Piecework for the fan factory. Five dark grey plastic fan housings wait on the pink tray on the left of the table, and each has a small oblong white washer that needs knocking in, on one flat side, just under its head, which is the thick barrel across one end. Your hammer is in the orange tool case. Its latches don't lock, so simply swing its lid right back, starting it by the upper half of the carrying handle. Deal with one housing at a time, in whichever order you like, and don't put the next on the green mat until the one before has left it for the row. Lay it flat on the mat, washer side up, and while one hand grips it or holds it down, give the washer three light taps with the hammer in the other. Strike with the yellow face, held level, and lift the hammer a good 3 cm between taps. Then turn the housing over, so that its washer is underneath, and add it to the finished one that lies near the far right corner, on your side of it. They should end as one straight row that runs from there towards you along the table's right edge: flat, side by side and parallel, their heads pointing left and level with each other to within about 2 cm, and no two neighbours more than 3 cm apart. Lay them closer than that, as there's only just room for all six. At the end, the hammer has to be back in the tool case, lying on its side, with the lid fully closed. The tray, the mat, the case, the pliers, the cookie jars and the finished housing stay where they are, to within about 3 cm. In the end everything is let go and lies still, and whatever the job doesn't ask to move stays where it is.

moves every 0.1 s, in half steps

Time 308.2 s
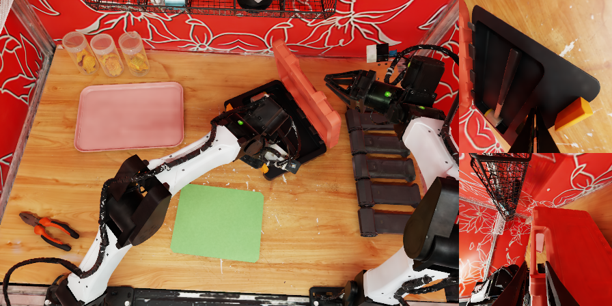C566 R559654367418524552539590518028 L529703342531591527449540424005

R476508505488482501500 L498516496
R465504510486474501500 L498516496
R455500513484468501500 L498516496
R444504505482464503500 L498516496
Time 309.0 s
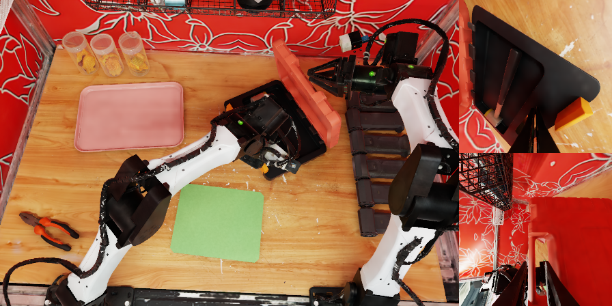C566 R551657373409529530535593515028 L529703342531591527449540424005

R467500488494484502500 L496516496
R473498487496488502500 L496516496
R481496489498490502500 L498516496
R486492493500492502500 L498516496
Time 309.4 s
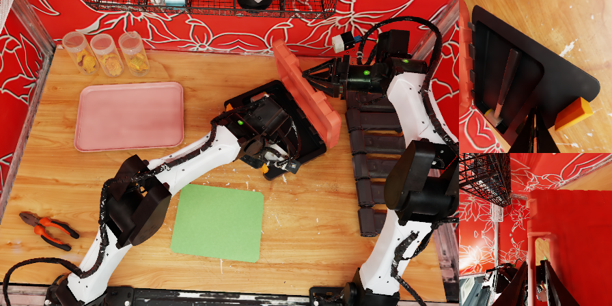C566 R548658372408530525534593514028 L529703342531591527449540424005

R488492495500494502500 L496516496
R488492493 L498516496
R488492495 L498516496
R488492495 L498516496
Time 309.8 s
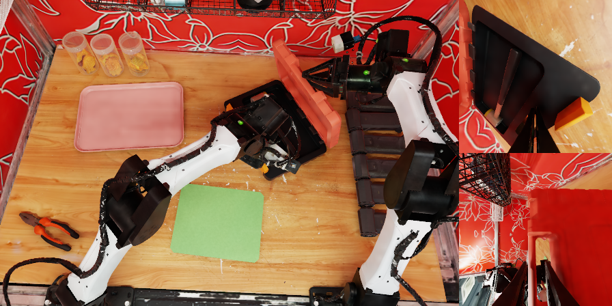C566 R547658372408530524534593514028 L529703342531591527449540424005

R490492495 L498516496
R494496496 L498516496
L498516496
L498516496
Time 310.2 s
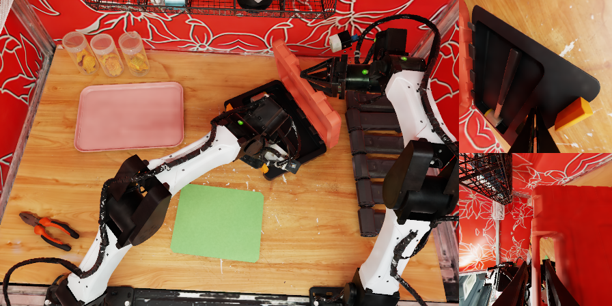C566 R546657371407529523533593515028 L529703342531591527449540424005

L498516496
L496516496
L498516496
L498516496
R500500502500500500495 L498516496
R500500502500500500495 L498516496
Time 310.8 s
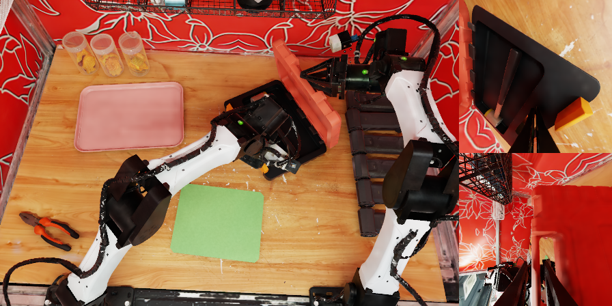C566 R546657371407529522533593515026 L529703342531591527449540424005

R500500500500500500492 L498516496
R500500500500500500492 L496516496
R500500500500500500492 L496516496
R500500500500500500492 L498516496
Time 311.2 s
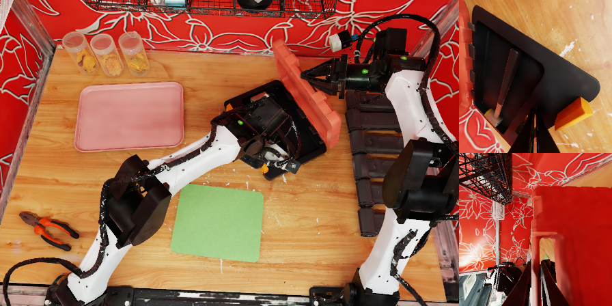C566 R546657372407529522533593515014 L529703342531591527449540424005

R500500498500500500493 L496516496
R500498498500500500495 L496516496
R500498500500500500495 L498516496
R500498500500500500495 L498516496
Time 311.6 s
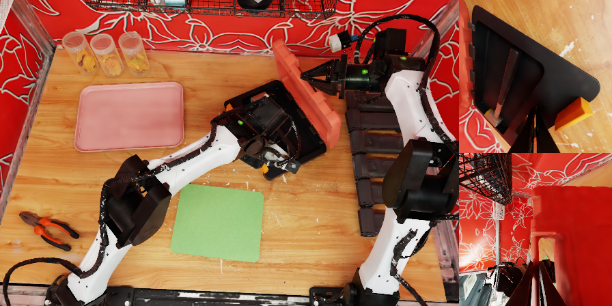C566 R546658372407529522533593515011 L529703342531591527449540424005

R500498500500500500495 L498516496
R500498500500500500506 L498516496
L498516496
R498500498502500496500 L496516496
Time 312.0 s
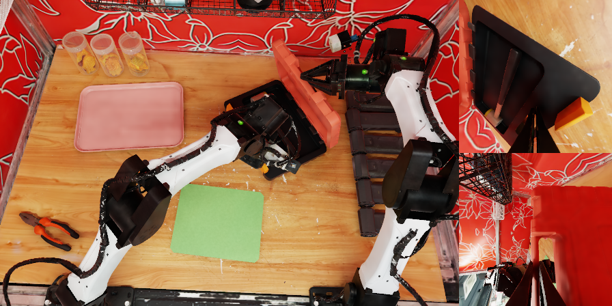C566 R546658372407529522533593515011 L530703342531591527449540424005

R494502498504502494500 L496516496
R484506493507502488500 L496508494
R475510489511502479500 L496500494
R465516484514502471500 L486478495
R461518482516504465500 L474456493500502502500
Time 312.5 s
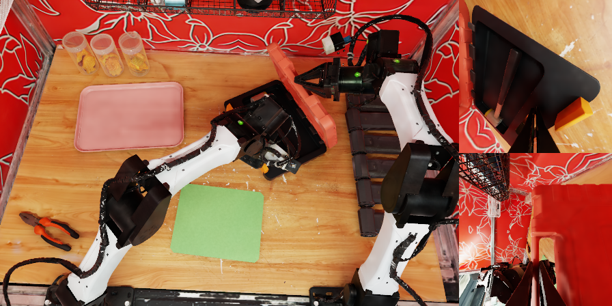C566 R542659370408532522536591518011 L530703342531591527449540424005

R461520482520506463500 L440438493
R463522484520506461500 L405420491
R467524486520508463500 L365406488
R469524486520508463500 L341396495
